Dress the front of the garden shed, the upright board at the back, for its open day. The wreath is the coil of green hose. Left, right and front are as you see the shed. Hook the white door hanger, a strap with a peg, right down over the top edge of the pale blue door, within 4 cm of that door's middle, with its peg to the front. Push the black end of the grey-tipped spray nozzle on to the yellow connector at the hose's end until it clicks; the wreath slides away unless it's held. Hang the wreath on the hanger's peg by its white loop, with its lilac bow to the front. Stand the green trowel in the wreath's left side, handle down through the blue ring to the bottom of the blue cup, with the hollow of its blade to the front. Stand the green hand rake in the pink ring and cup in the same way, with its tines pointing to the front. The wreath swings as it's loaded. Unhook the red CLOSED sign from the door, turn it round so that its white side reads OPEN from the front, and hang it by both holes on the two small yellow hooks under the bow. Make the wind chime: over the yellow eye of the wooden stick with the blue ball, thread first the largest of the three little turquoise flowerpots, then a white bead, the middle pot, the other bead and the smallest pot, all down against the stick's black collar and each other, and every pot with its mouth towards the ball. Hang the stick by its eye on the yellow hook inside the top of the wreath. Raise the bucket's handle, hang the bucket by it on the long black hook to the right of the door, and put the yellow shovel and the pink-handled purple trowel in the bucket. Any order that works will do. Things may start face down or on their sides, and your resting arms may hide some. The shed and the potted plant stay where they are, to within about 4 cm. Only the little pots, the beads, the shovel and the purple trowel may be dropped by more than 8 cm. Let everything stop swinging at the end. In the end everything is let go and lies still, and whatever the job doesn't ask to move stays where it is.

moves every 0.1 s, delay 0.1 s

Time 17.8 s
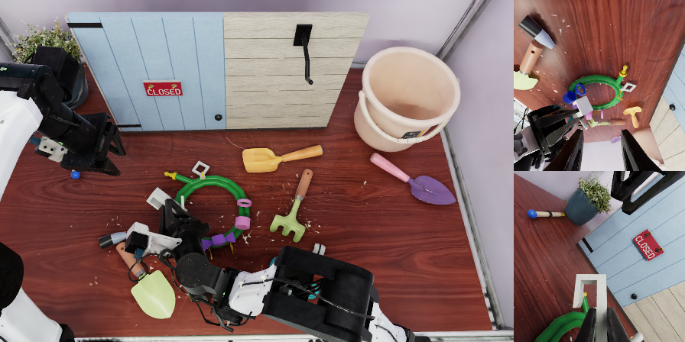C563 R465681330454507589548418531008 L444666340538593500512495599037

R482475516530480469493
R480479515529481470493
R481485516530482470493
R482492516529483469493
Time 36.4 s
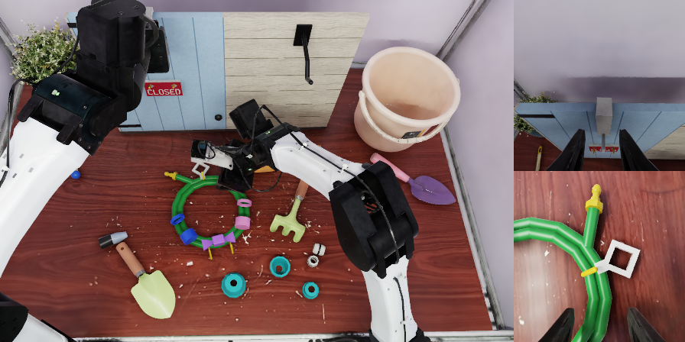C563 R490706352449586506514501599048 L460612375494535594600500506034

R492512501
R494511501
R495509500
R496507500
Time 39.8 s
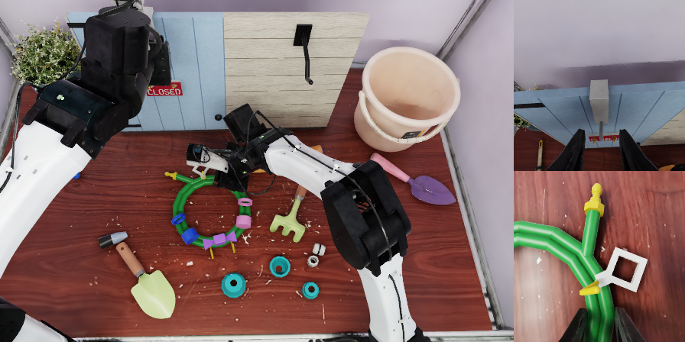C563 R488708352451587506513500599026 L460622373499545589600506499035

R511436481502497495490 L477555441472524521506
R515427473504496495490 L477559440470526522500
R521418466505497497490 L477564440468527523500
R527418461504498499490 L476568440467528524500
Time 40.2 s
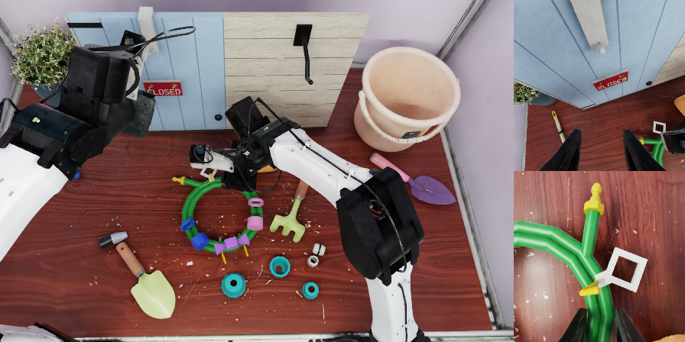C563 R494698346459591504510499600026 L453641358504569572594522473042

R530421460501501502490 L474568438466529523505
R530423462500504505490 L473566437466530523505
R527424461499505508490 L472562437466531521500
R526424460498507511490 L471561437465531520500
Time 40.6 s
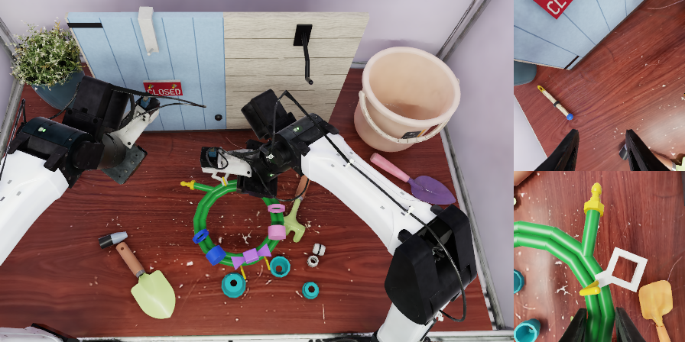C563 R504674333460591508508495600026 L445667340499592539574527438046

R518432461497506511490 L469562438464530520500
R509441460495504511490 L468565439463529520500
R500460470495502510490 L470563442464526520500
R496472482495502508490 L470557446467523519500
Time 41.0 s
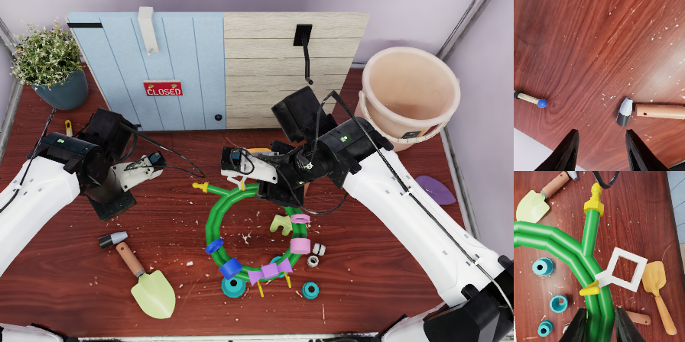C563 R511660323456590508511496599026 L437688324488599507549512414046

R493477492498502508490 L478532464478516513500
R492477495499502508490 L485512478488510508500
R491476497500502509490 L492498489495505504500
R491476497500502509490 L494496490496503503500
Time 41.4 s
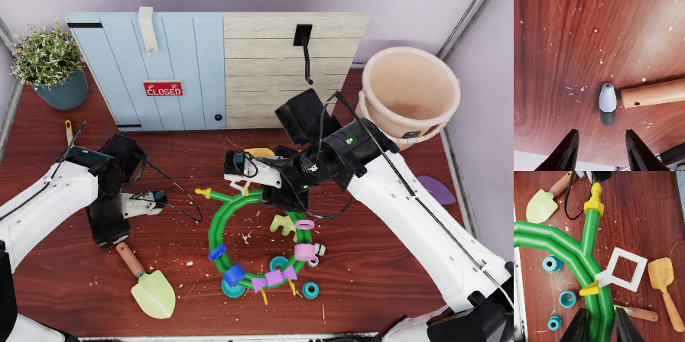C563 R511659322456590506512499599026 L433697318479598494537503407046

R492478498501502508490 L494496489496502503500
R495482498501501506490 L494496489496501503500
R497489498501501504490 L495496489496500502500
R499496499 L496497490496500502500
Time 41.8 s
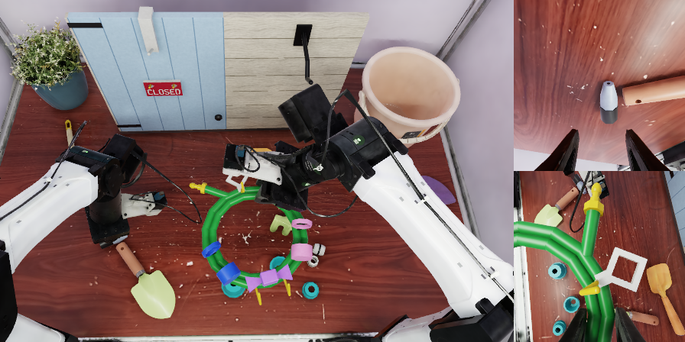C563 R509654321450586507513499599026 L432697317477597493536502407046

R500501500 L497497493
R500502501 L498497496
R500503502 L499498499
R500503502
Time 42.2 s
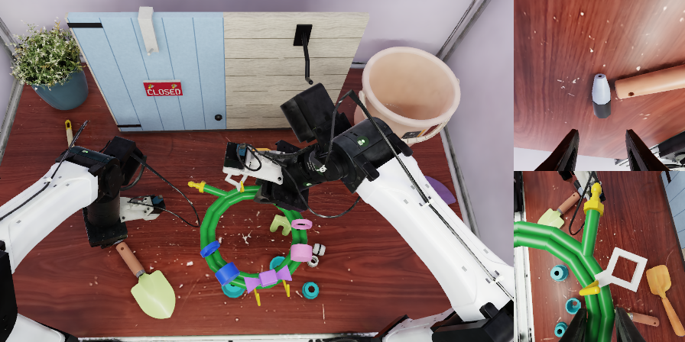C563 R509653321450586507514500599026 L431696315476597490536499407046

R500503502
R500503501
R500503501
R500503501
R500503501
R501503501
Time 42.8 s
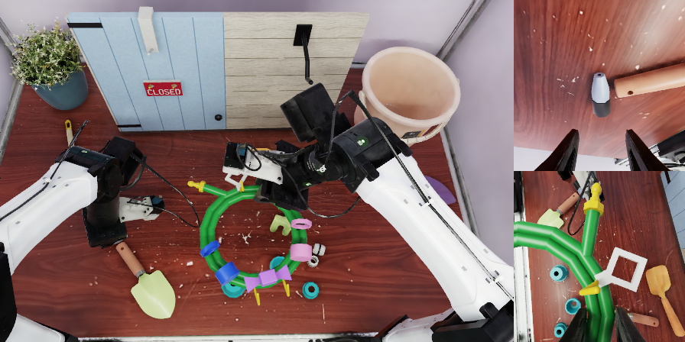C563 R509653321449586508514499599026 L431696315476597490536499407046

R501502501
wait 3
L498510500501497499500
L495519499501495499500
L495522498500495500500
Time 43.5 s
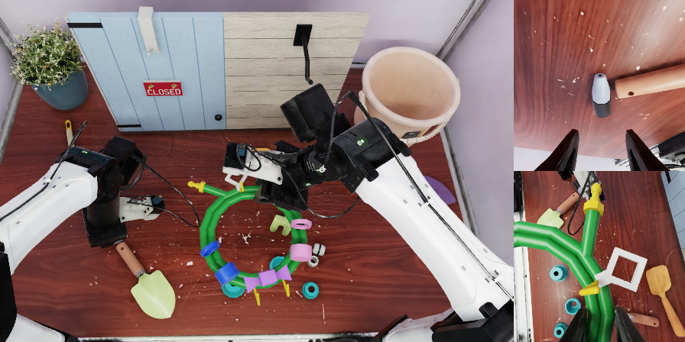C563 R509653321450586507514500599026 L431698314476597490536500407046

L495522499500496500500
L496520502501496500500
L496521500500497500500
L496518500499497500500
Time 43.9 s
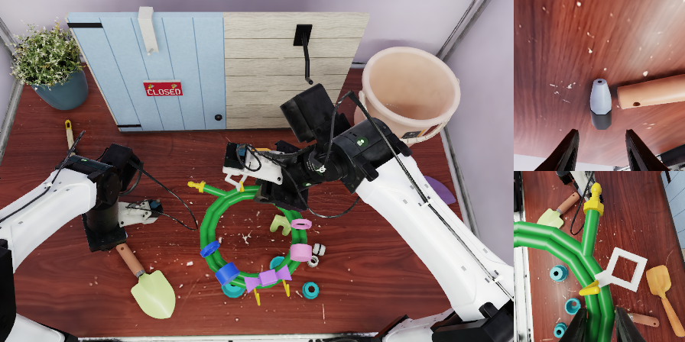C563 R509653321450586507514499599026 L430702314477597491538501408046

L497517500
L497517499
L496518497497498500500
L496517497497499501500
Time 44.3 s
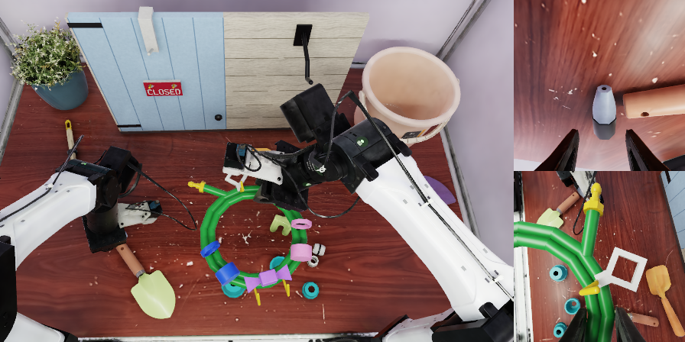C563 R509653321450586508514499599026 L429705314477597492539502408046

L497516497497499501500
L497516497
L497514497
L497512497497499500500
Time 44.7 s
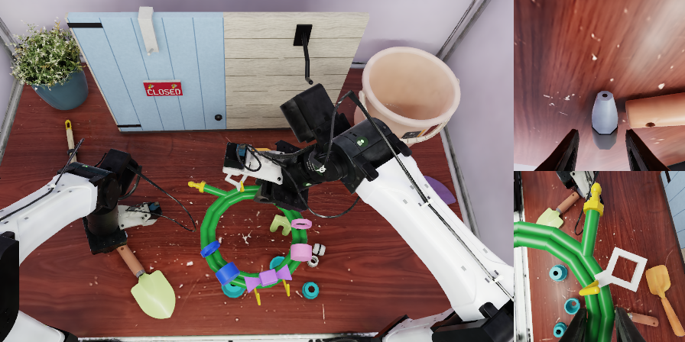C563 R509653321450586508514499599026 L429707314477597492540502408046

L497509497
L498509496497499501500
L498509496497499501481
L498509495497499501481
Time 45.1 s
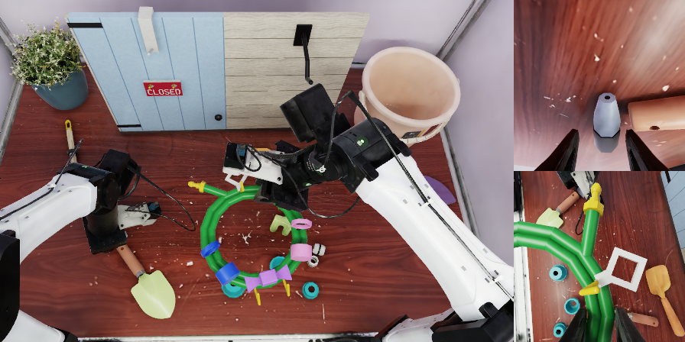C563 R509654321450586508514499599026 L429707314477597492540502408038

L498507496497499501490
L499504498
hold
hold
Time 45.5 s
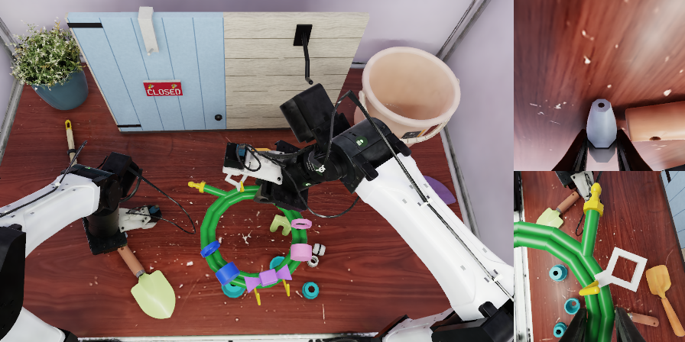C563 R509654321450586508514499599026 L428709313477597489540500408028

L500500501500500500472
L500500501500500500472
L500500501500500500478
L500500501500500500478
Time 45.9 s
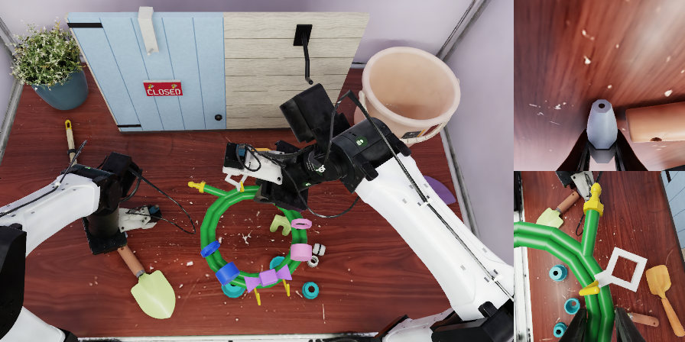C563 R509654321450586508514499599026 L428709313476597489540499408023

L500500501500500500478
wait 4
L500483500
L501467500
L503451500501493496490
L506441499502486493490
L510445496503475487490
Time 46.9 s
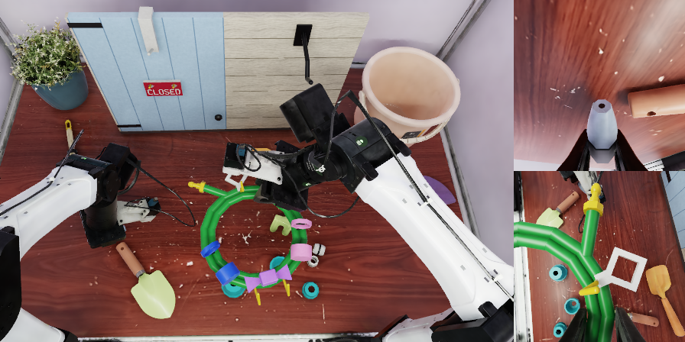C563 R509654321450586508514499599026 L428702316478597490543500410023

L515454492503467482490
L520465490503461478490
L524468493505459476490
L528467500508459474490
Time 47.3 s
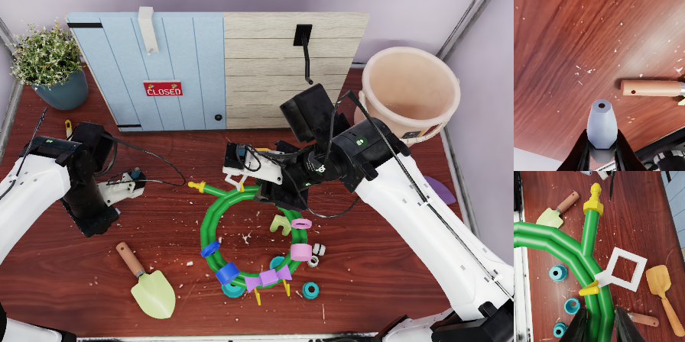C563 R509654321450586508514499599026 L431689316499600491572495431023

L529466505510458472490
L530465509512459471490
L530467512513459470490
L531468512512461468490
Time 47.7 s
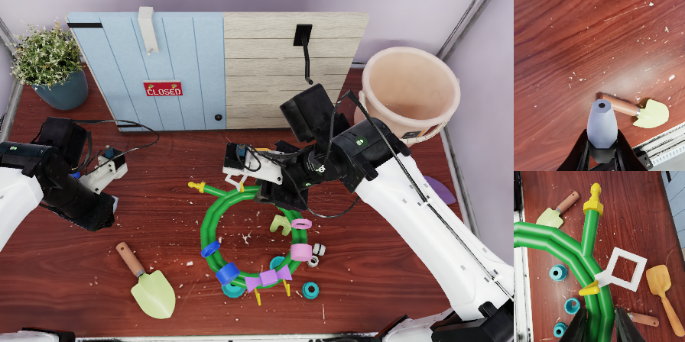C563 R509654321450586507514499599026 L437681318523597506592480465023

L531468515513462466490
L532466517514464464490
L534463519515465462490
L535460521515467460490
